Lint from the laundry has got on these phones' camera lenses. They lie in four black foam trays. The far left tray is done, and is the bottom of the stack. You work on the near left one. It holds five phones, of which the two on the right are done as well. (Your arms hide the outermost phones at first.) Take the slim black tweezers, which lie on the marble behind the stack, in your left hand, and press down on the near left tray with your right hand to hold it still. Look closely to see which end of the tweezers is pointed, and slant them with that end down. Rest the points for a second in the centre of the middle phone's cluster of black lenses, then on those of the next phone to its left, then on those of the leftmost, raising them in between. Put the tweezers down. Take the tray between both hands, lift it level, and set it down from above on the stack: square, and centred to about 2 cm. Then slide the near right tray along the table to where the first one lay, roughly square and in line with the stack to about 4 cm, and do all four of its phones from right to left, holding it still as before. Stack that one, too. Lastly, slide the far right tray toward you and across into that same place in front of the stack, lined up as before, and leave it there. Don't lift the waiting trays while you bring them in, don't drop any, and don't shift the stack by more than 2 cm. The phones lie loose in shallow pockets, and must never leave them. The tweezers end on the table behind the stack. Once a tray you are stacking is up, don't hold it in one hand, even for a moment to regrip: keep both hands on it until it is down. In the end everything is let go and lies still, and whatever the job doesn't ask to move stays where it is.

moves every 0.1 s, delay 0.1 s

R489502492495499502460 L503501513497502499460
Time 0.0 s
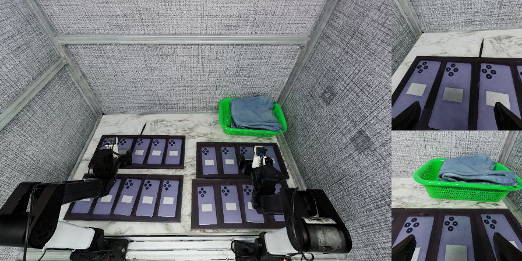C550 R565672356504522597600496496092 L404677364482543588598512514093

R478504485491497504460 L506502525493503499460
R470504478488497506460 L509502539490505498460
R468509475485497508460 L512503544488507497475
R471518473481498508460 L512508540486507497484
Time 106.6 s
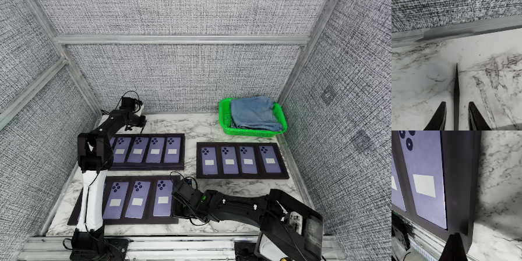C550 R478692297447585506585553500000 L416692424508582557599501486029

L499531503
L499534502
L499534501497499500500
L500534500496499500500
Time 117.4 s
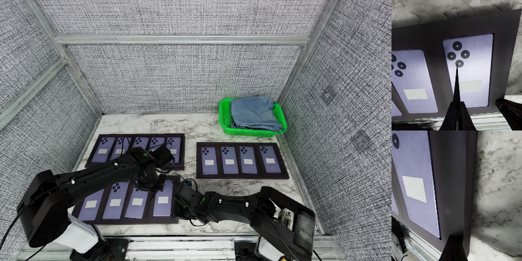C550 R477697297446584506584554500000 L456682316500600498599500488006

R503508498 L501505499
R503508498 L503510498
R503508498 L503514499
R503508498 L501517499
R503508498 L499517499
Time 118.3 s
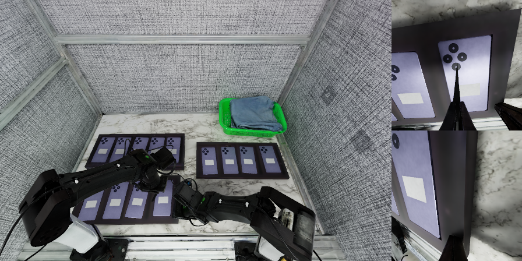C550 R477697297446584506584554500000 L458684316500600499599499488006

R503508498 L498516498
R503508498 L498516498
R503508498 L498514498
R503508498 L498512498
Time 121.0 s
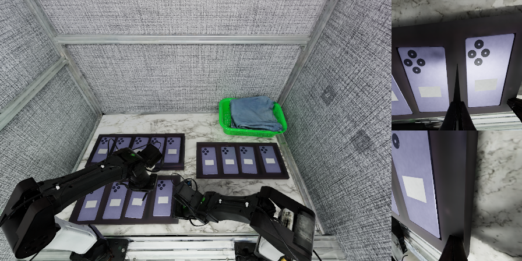C550 R477697297446584506584554500000 L446681316501600499600499492006

R503508498 L461497496500505501495
R503508498 L462496496501505501495
R503508498 L474495497501505501495
R503508498 L482501497501505501495
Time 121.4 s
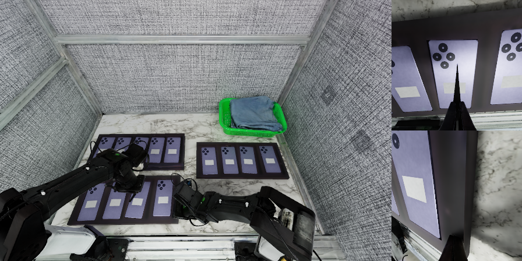C550 R477697297446584506584554500000 L435681314500600498600500492006

R503508498 L486507498501505501495
R503508498 L487509498501503500495
R503508498 L492503502503503500495
R503508498 L497498505505503499495
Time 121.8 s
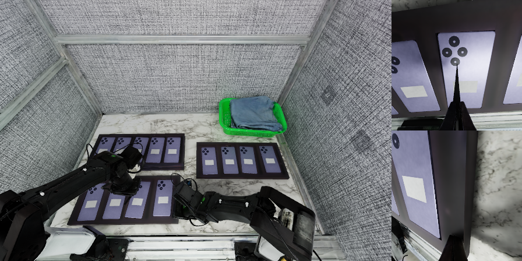C550 R477697297446584506584554500000 L430684312499600495599501489006

R503508498 L499496506505502499495
R503508498 L499496505504502499495
R503508498 L498496504504501500495
R503508498 L498496503503501500495
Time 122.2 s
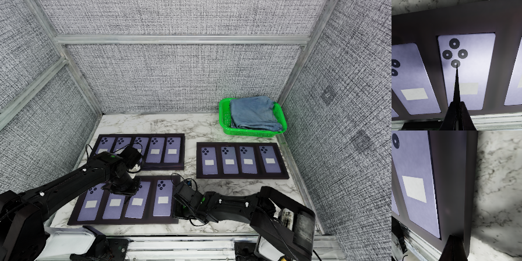C550 R477697297446584506584554500000 L430685313499600496599500488006

R503508498 L498496503503501500495
R503508498 L498498502
R503508498 L498503501
R503508498 L499508500
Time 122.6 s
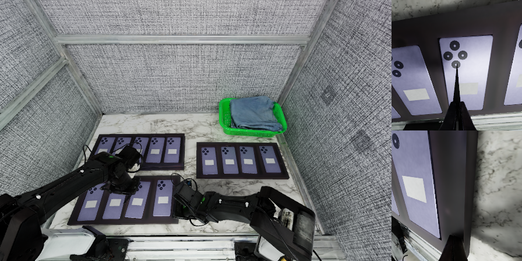C550 R477697297446584506584555500000 L430684314499600498599500487006

R503508498 L500508500
R503508498 L501507501
R503508498 L501507502
R503508498 L501508501
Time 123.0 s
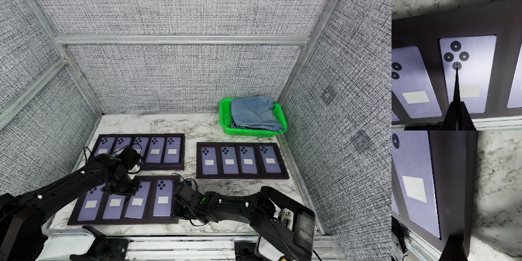C550 R477697297446584506584555500000 L430685313499600499599500487006

R503508498 L500509500
R503508498 L501508500
R503508498 L501508500
R503508498 L501507500
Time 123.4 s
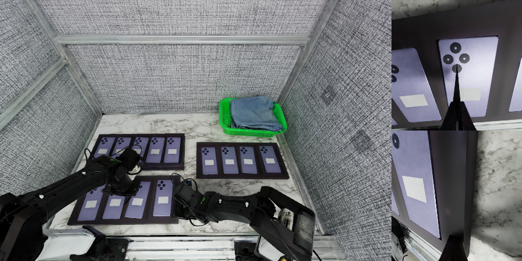C550 R477697297446584506584555500000 L430687313500600500599500487006

R503508498 L500506500
R503508498 L500505500
R503508498 L500504499
R503508498 L500504499
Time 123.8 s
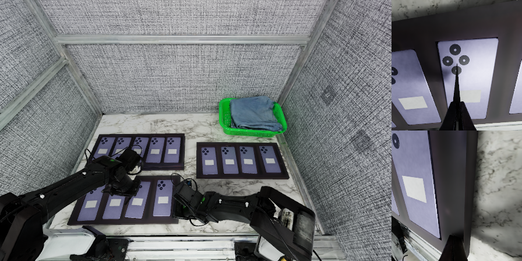C550 R477697297446584506584555500000 L430688314500600501599500487006

R503508498 L500504499
R503508498 L500504499
R503508498 L500502499
R503508498 L500502499
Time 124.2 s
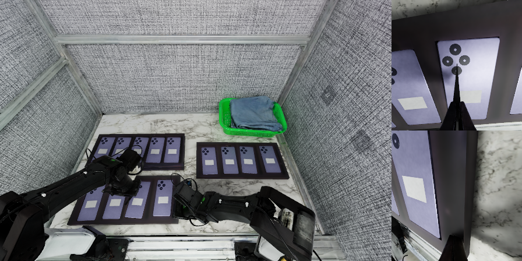C550 R477697297446584506584555500000 L430688314500600500599500487006

R503508498 L501500500
R503508498 L502499500500500499495
R503508498 L502499500
R503508498 L502499500
R503508498 L502499500
R503508498 L502499500
R503508498 L502499500
R503508498 L502499500
R503508498 L502486501
R503508498 L502473502501500498495
R503508498 L487472502
R503508498 L472476500501500499495
R503508498 L460483495
R503508498 L457489492498502501495
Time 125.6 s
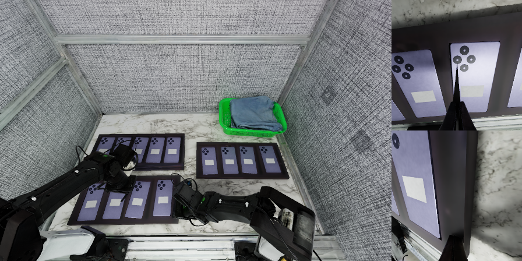C550 R477697297446584506584555500000 L425682316501600501600499490006

R503508498 L457493492498504501495
R503508498 L459495492498505501495
R503508498 L468497492498506501495
R503508498 L476503492499507501495
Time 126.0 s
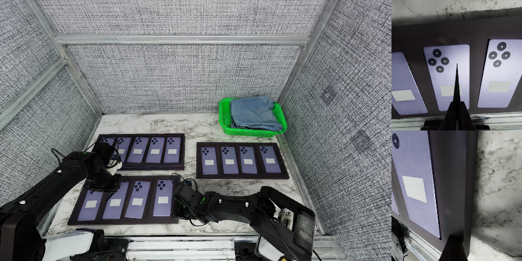C550 R477697297446584506584555500000 L411681315501600500600499494006

R503508498 L482507492499506501495
R503508498 L484509493499505501495
R503508498 L489505498501504501495
R503508498 L494501501502504501495
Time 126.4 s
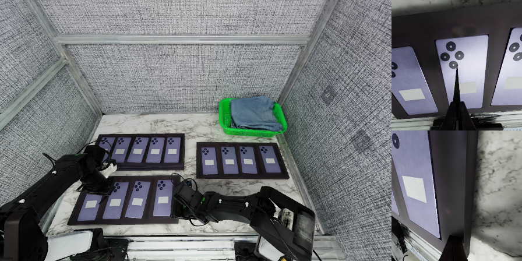C550 R477697297446584506584555500000 L406683313501600497600499491006

R503508498 L497500501502503501495
R503508498 L498499500
R503508498 L498499499
R503508498 L498499499
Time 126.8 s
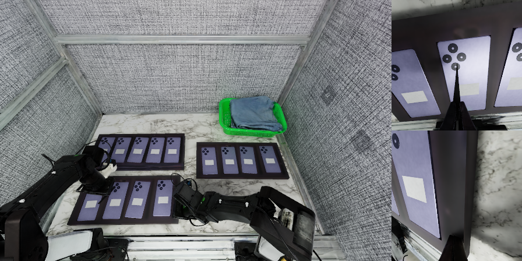C550 R477697297446584506584555500000 L405684313501600498599499488006

R503508498 L498499499
R503508498 L498498500
R503508498 L499498501
R503508498 L499503500
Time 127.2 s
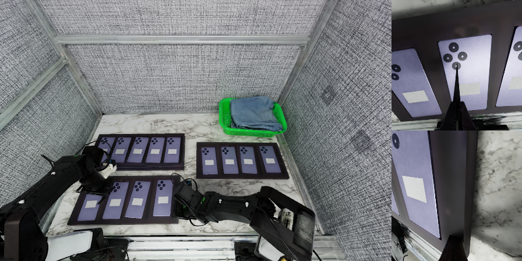C550 R477697297446584506584555500000 L405684313500600498599500488006

R503508498 L499507499499500501495
R503508498 L499508498
R503508498 L499508500
R503508498 L500509501
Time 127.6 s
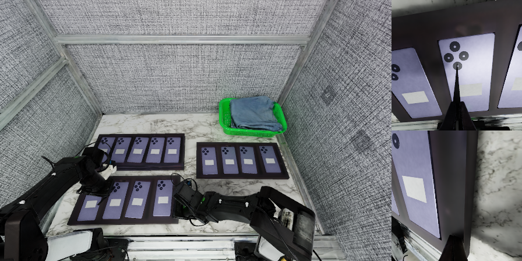C550 R477697297446584506584555500000 L404685312499600498599500487006

R503508498 L500509501
R503508498 L500509500
R503508498 L501509500
R503508498 L501509500
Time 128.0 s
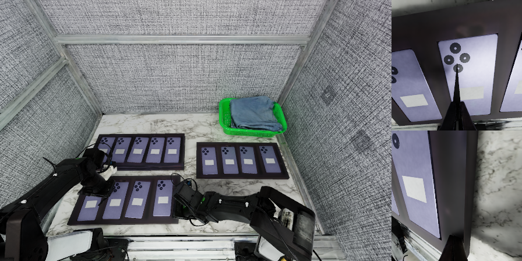C550 R477697297446584506584555500000 L404687312499600499599501487006

R503508498 L501507500
R503508498 L501505501
R503508498 L501504500
R503508498 L501503500
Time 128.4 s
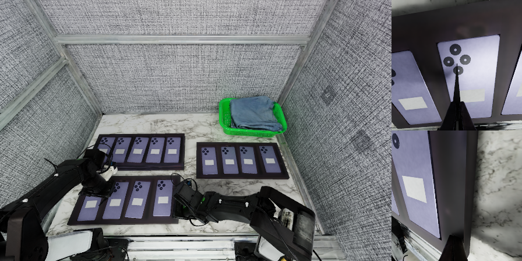C550 R477697297446584506584555500000 L404688313499600499599501487006

R503508498 L501503499
R503508498 L501503499
R503508498 L501503499
R503508498 L500502499
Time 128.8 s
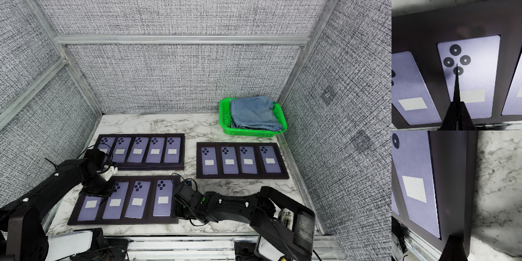C550 R477697297446584506584555500000 L404688313499600499599501487006

R503508498 L500501500500500500495
R503508498 L500499500
R503508498
R503508498
R503508498
R503508498
R503508498
R503508498
R503508498 L500486501
R503508498 L499473502
R503508498 L484472501
R503508498 L469477499
R503508498 L460486493
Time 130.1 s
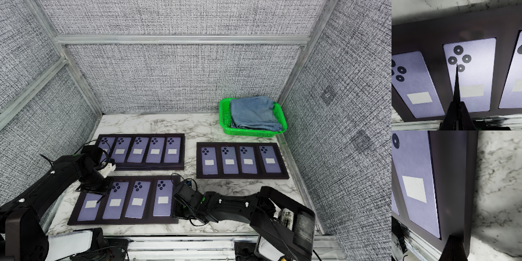C550 R477697297446584506584555500000 L401683314499600499599501489006

R503508498 L458491492
R503508498 L459492496500505500495
R503508498 L460494498499506500495
R503508498 L469495500499506500495
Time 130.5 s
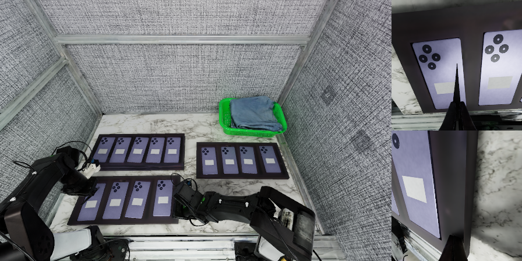C550 R477697297446584506584555500000 L387681311499600498600500493006

R503508498 L476501500500506500495
R503508498 L482505500501505500495
R503508498 L484507501501504500495
R503508498 L489505503502503501495
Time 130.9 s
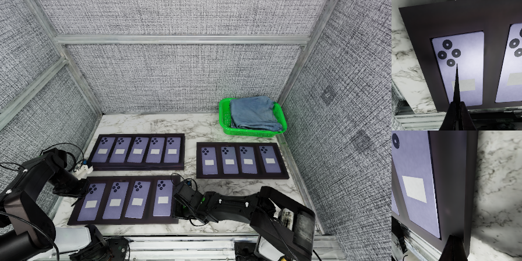C550 R477697297446584506584555500000 L380683310500600496600500490006

R503508498 L494503503502503501495
R503508498 L497501503
R503508498 L498500501
R503508498
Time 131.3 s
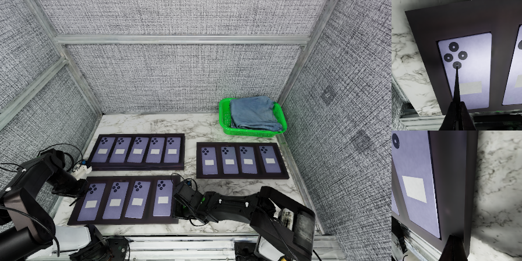C550 R477697297446584506584555500000 L378683311499600497599501488006

R503508498
R503508498
R503508498
R503508498
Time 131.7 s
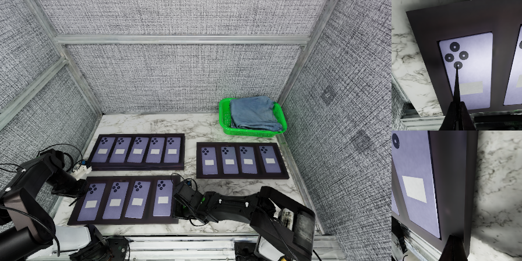C550 R477697297446584506584555500000 L377684311499600497599501487006

R503508498 L501504500
R503508498 L501507500
R503508498 L501507499
R503508498 L500507501
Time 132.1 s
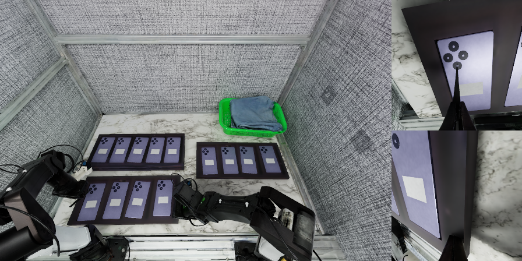C550 R477697297446584506584555500000 L378685310499600497599500487006

R503508498 L499506502
R503508498 L499507502
R503508498 L499507502
R503508498 L500507501
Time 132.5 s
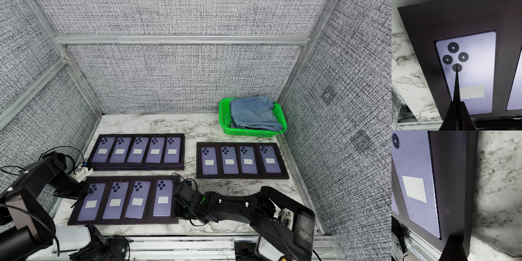C550 R477697297446584506584555500000 L378687310499600498599501487006

R503508498 L500507501
R503508498 L500505501
R503508498 L500503501
R503508498 L500503501
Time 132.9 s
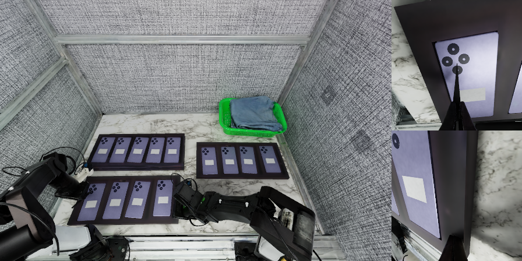C550 R477697297446584506584555500000 L378688310498600498599501487006

R503508498 L500503501
R503508498 L500503501
R503508498 L500503501
R503508498 L500502501
R503508498 L500502501
R503508498 L500500500
R503508498 L500499500
R503508498
R503508498
R503508498
R503508498
R503508498
R503508498
R503508498 L501486506
R503508498 L503474512501500500495
R503508498 L507466523
R503508498 L512465530502500500495
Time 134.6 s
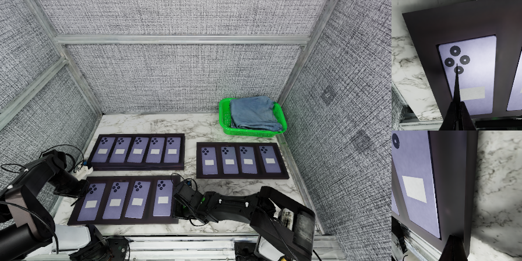C550 R477697297446584505584555500000 L377685313498600498599502487006

R503508498 L516469531501499499495
R503508498 L514480518500497498495
R503508498 L515486520501496497495
R503508498 L517490526502496497495
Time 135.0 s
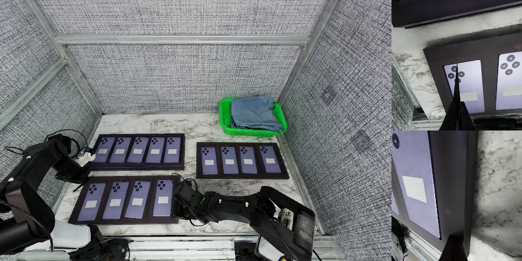C550 R477697297446584505584555500000 L380676323497600501599503485006

R503508498 L518489538505497497495
R503508498 L516490531505498497495
R503508498 L514492532507497497495
R503508498 L515495536508497498495
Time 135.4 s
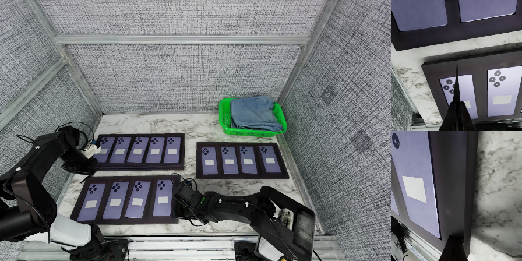C550 R477697297446584505584555500000 L384675332498600502599502485006

R503508498 L517496545509498498495
R503508498 L515496538509498498495
R500503499500500499500 L514495540510498498495
R497498501500499500500 L514494542510497498495
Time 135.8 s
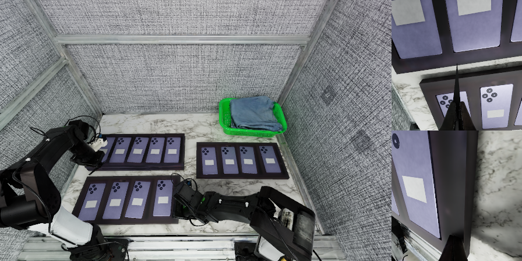C550 R477697297446584505584555500000 L388676342499600507599502485006

R494494502501499502500 L516495550511498497495
R493494502 L514495541510499497495
R494490502 L514495540510498497495
R494487502 L515493542510498498495
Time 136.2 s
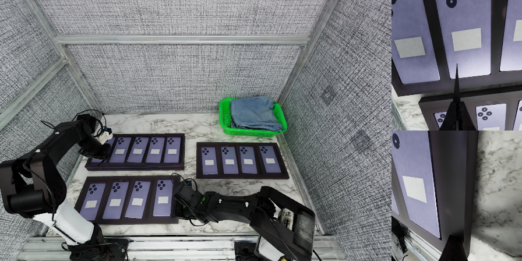C550 R477697297446584505584555500000 L392677353500599513599502485006

R495483501 L517493549511498498495
R494483502 L516494541510499498495
R494479502 L515494540510499497495
R493474502502499503500 L514494542510499497495
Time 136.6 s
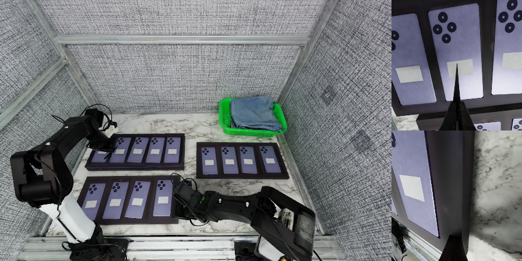C550 R478696297447585504585553499000 L396678364501598518599502486006

R493470503502499503500 L517493550511499497495
R493472503502499504500 L516493541510499497495
R495480502501499499539 L517493541510499497495
R498487501499498494539 L516493542510499497495
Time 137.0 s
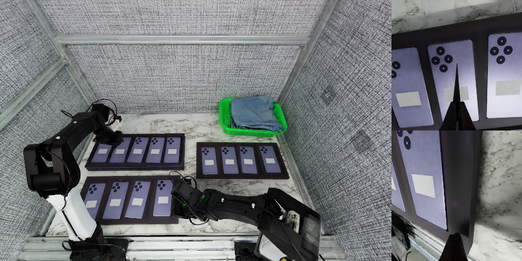C550 R477692297448585504585553499007 L399679375502597524599502486006

R499490501498497490524 L517492551512499497495
R499494501498498492500 L516493541510499497495
R504500499497497489500 L517493540510500497495
R507502497496497487500 L517492542510499497495
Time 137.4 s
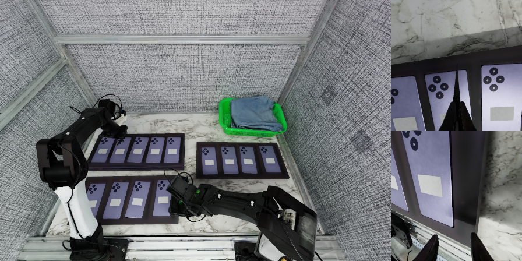C550 R476690297453588501588547499038 L402679387502595530599502486006

R505500499496497486500 L519492550511499497495
R503498500498498489500 L517493541510500497495
R506500499498498488500 L517493539510500497495
R508502498497497487500 L517492541510500497495
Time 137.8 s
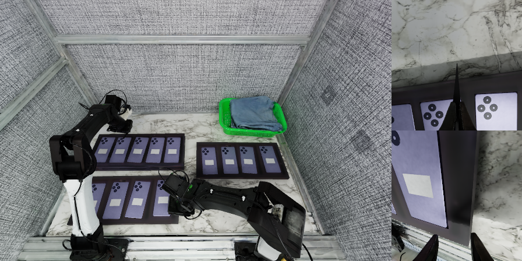C550 R477691297464593496593536499038 L406680398503593536599502486006

R507503499496497485500 L518491550511499497495
R505501499498497488500 L517492539509500497495
R505504499499498492500 L518496535508500497495
R506506499500498494500 L518497535509500497495
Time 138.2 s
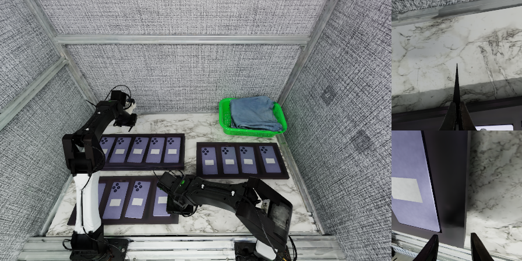C550 R478693297475597492597525499038 L410680411504590544599502486006

R504509499500498496500 L519496544512500497495
R502507500500499497500 L516496533509500497495
R501503500 L514506524507500497495
L511513516505500497495
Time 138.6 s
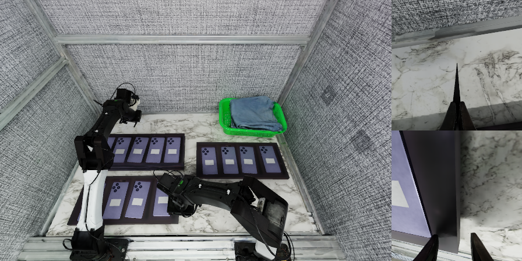C550 R480696297479597490598521499038 L413682422505586551599502486006

L508511514504500498495
L508515513505500498495
L508516510506500498495
L508512509507500498495
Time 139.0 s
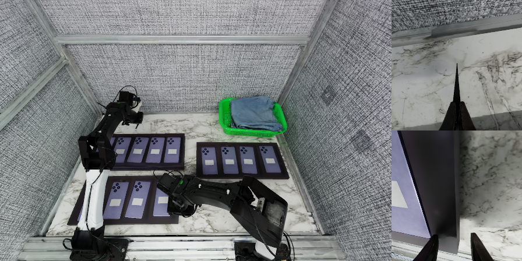C550 R480696297479597490598521499038 L414689423505586550599501487006

L507497511509500498495
L507478517513500498495
L507471520514500498495
L507473516513500498495
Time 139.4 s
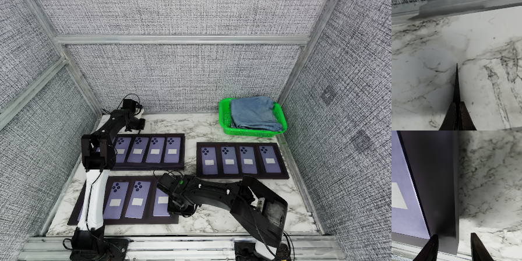C550 R480696297479597491598521499038 L414699422505588548599501487006

L507474515512500498495
L507477513511500498495
L507479513511501498495
L507479513510501498495
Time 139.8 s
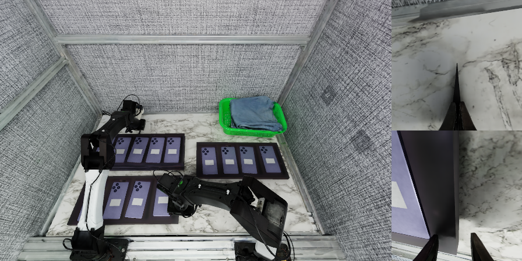C550 R480696297480598491598520500038 L414700422506586550599501487006

R499499501 L507478513510501498495
R499499501 L507478513509501498495
R499499501 L507478513509501498495
L507478513509501498495
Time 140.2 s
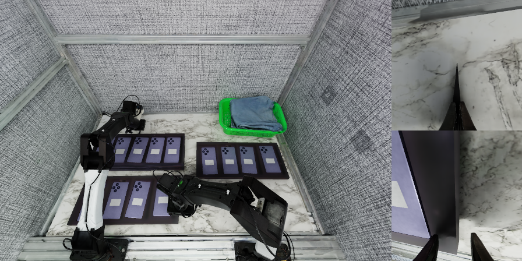C550 R480696297480598491598520500038 L414700422506586551599501487006

L507478513509501498495
L506480509507500498495
L505481507505500498495
L503483504504500499495
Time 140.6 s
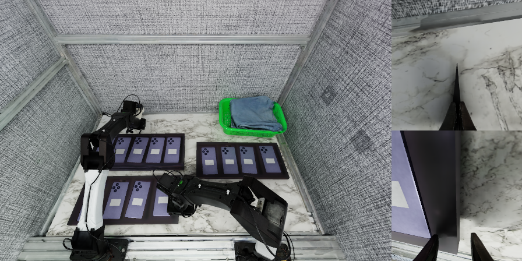C550 R480696297480597491598521500038 L415699424507583555599501487006

L501485503
L499490502
L499498500
L499504499
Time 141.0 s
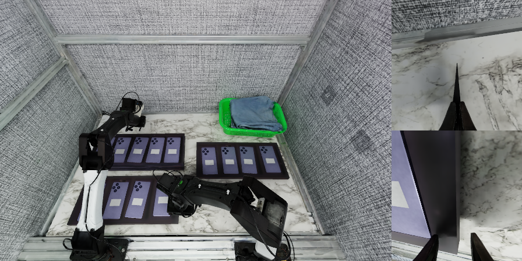C550 R480696297480597491598521500038 L416694426507581559599501487006

L499506498
L499506498
L499506498
L499506498
L499506498
L499505498
L500505498
L500505498
L500505498
L499505498
L499505499
L500504499
L500504499
L500504500
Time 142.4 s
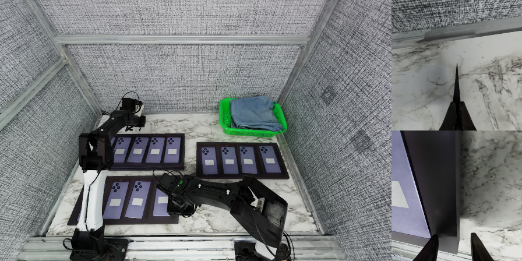C550 R480696297480597491598521500038 L416694426507581558599500487006

L499503500
L500503500
L500509500
L500516500
L500519500
L499520501
L499517502
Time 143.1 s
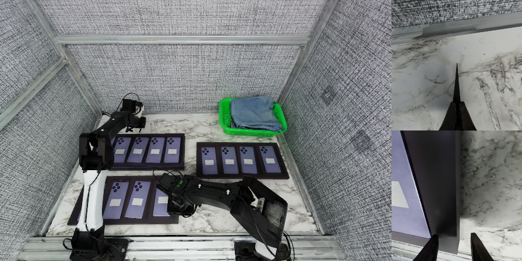C550 R480696297480597491598521500038 L416696425507582557599500487006

L500513503
L500510503
L500508504
L500508503
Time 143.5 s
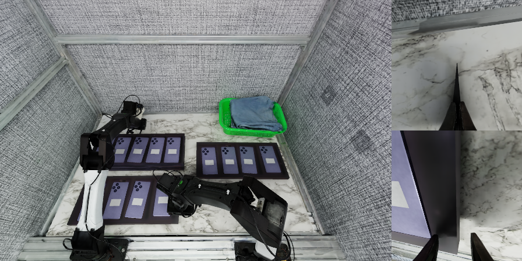C550 R480696297480597491598521500038 L416699425507582557599500487006

L500507503
L500506502500500500523
L500505502500500500523
L500502502501500500517
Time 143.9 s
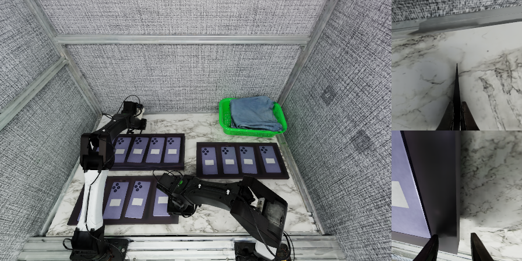C550 R480696297480597491598521500038 L416700425507582557599500487019

L500498503
L500490503
L500483503
L500470503
